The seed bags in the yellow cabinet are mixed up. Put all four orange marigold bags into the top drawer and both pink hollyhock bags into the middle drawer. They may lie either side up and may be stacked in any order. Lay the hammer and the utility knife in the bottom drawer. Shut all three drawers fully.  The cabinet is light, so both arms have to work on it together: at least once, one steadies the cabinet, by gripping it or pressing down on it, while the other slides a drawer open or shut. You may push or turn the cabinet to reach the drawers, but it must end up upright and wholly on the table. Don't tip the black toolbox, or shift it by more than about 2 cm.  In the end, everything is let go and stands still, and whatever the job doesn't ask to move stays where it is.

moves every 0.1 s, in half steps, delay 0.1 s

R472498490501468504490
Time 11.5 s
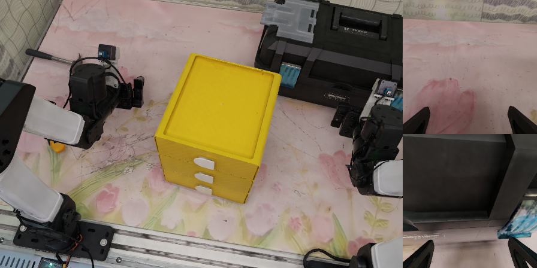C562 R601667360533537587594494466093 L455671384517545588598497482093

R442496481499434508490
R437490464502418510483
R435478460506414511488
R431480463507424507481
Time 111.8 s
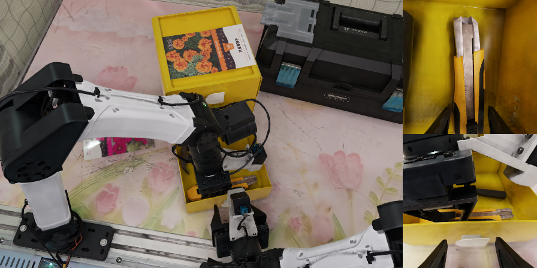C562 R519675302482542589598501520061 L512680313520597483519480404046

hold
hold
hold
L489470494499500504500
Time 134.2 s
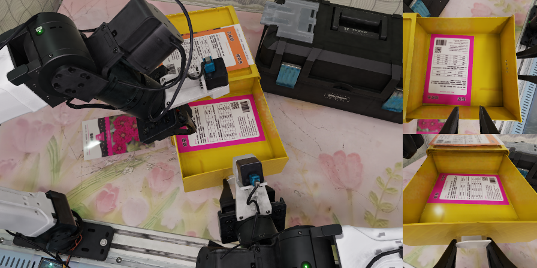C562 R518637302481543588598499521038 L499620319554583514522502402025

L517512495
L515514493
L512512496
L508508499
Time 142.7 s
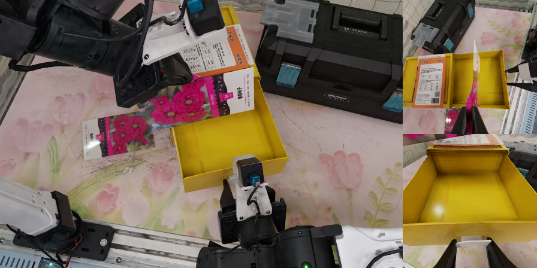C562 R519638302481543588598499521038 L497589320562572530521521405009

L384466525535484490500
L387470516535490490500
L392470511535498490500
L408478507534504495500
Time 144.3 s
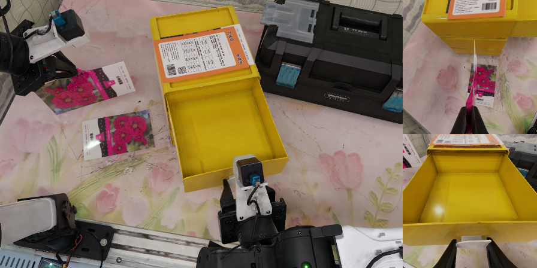C562 R519638302481543588598499521038 L446619346549579538534523409009

L509586606500518498500
L509588608497518496500
L507592608495516497500
L513582569501512496500
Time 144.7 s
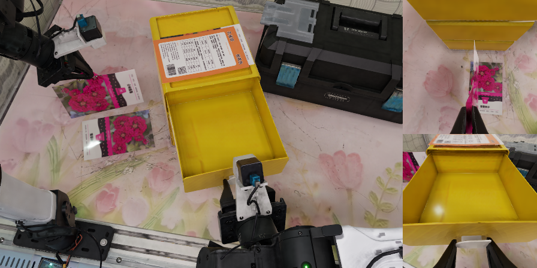C562 R518638302481543588598499521038 L447640360553583519526505404009

L519564531510510496500
L524538484518508497500
L527526455520504497500
L528518445526502498500
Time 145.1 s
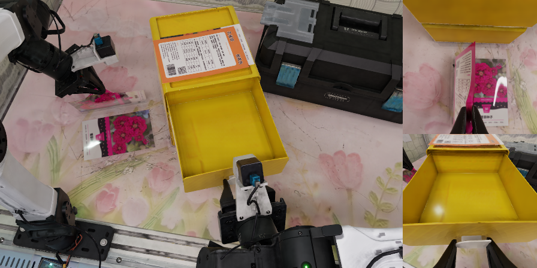C562 R518638302481543588598499521038 L449656359554584508522495403009

L526516447530500497500
L524530460528500498500
L522542470526498496500
L518550485524498496500
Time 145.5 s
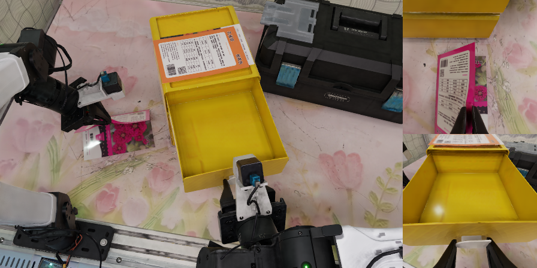C562 R518638302481543588598499521038 L452663344554584509520498402009

L514552498524498496500
L513548506522500496500
L511548508518500497500
L509524519518500497500
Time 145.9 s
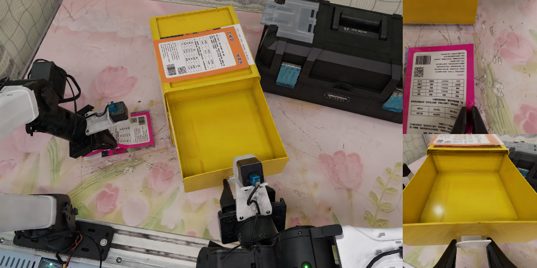C562 R518638302481543588598499521038 L454675336554584508520497402009

L507504529520498497500
L506490536520498497500
L505488532518498497500
L506488527516498497517
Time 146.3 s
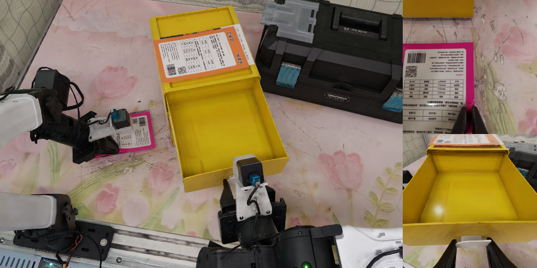C562 R518638302481543588598499521038 L454678336554583510520499402009

L506488525514500498517
L505490521512500496511
L503490516510500496500
L504492512508500497500
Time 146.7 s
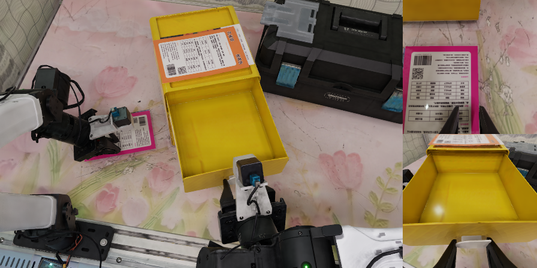C562 R518637302481543588598499521038 L454678338554583513520502402025

L503494506
L500496502
hold
hold
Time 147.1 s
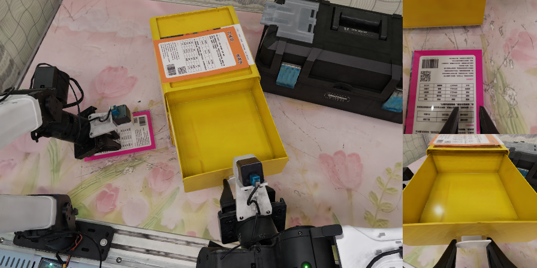C562 R518637302481543588598499521038 L455677339555582516520505402025

hold
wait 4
L500474488492500501500
L500446478486500500500
L502408489490492502500
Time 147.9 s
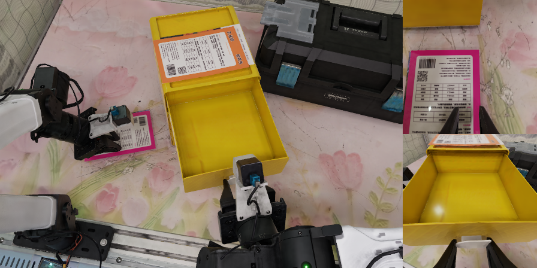C562 R518637302481543588598499521038 L455676338556582514520503402025

L505384505497484505500
L512374512499476506500
L515374516497472509500
L513376520498468511500
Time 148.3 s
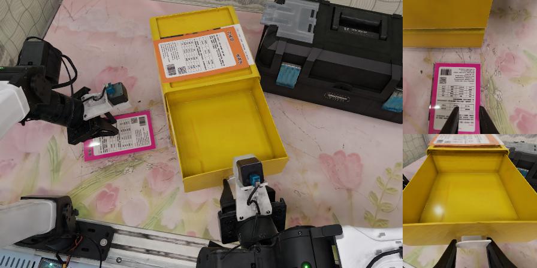C562 R518637302481543588598499521038 L457657340555581519524506403025

L510378523500468512500
L508378525502466514500
L505376530504464514500
L522380535506468511500
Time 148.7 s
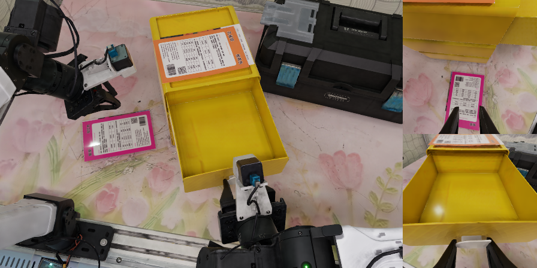C562 R518637302481543588598499521038 L462635344551582527534510406025

L539388540508474509500
L568422546499490504500
L584448553490502500500
L595482560486510498500
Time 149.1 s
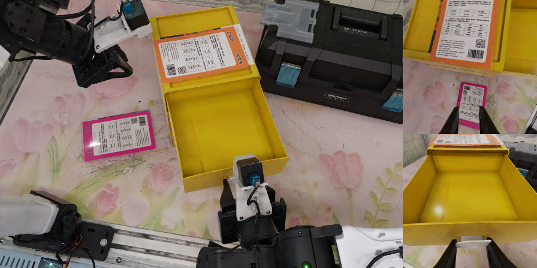C562 R518637302481543588598499521038 L470618348549581532537514408025

L603500558483514497500
L612502551487518494506
L616494552489520492506
L601502550494516491500
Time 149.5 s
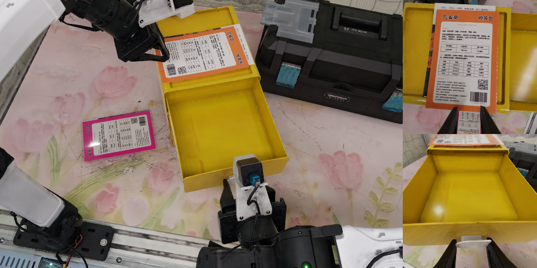C562 R518637302481543588598499521038 L489618358552584517527503404029

L584516545499510492500
L555530528501504496500
L542532524507500495500
L525530518507498495500
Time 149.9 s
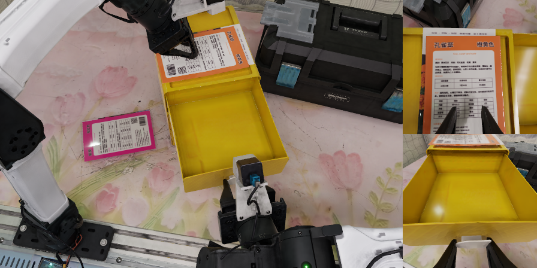C562 R518637302481543588598499521038 L499622362554584509521497402030

L514534512504498497500
L510512513508498497500
L508508513506498499500
L508506513
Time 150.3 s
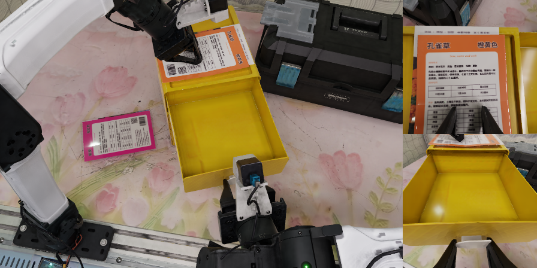C562 R518637302481543588598499521038 L501627362555583509520497402030

L508506511
L508506513
L508506513
L506506511
L504508510
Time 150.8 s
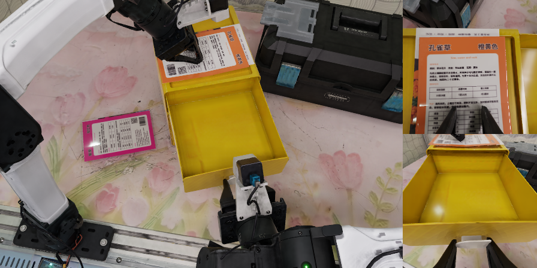C562 R518637302481543588598499521038 L502626362555583510520498402030

L501508508
L499508506
L499506504
L498506502
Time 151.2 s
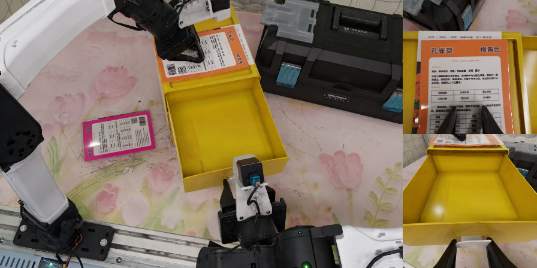C562 R518637302481543588598499521038 L502627363556582511520499402030

L498506502
L498506502
L498506502
L498504502
L498504502
L498504502
L498504502
L498504502
L503504506
L509502509
L516502512
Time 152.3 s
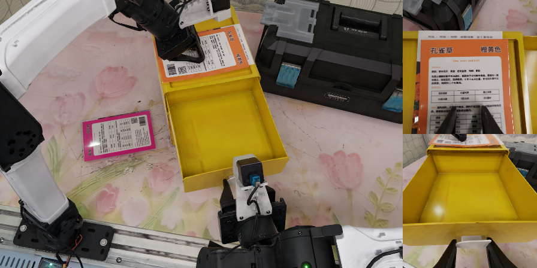C562 R518637302481543588598499521038 L503627364555582511520499402030

L518502513
L513502508
L507504503
L504504497
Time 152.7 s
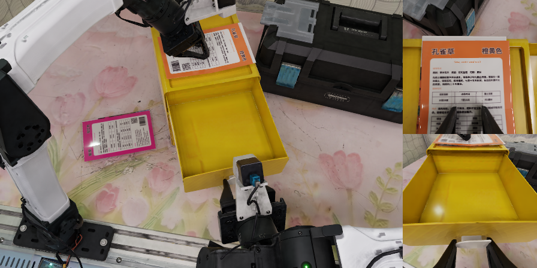C562 R518637302481543588598499521038 L505627366556582512521500402031

L502502498
L502502498
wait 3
L506502499
L510502500
L514500502
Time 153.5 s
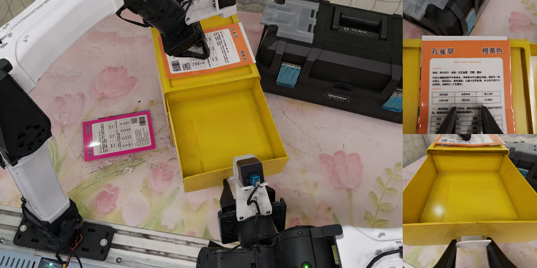C562 R518637302481543588598499521038 L505627366555583512521500402031

L514500502
L512500498
L507500495
L505500493
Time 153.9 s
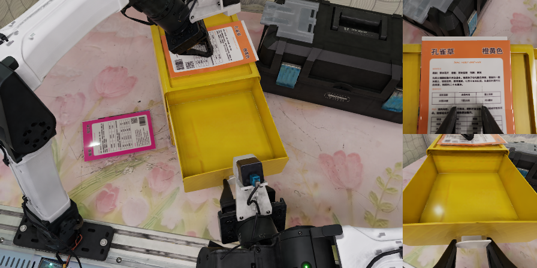C562 R518637302481543588598499521038 L507627367555583513521501402031

L503500493
L503500493
L503500493
L503500493
L503500493
L499466480496502499500
L495432468492502499500
L480400449495502497500
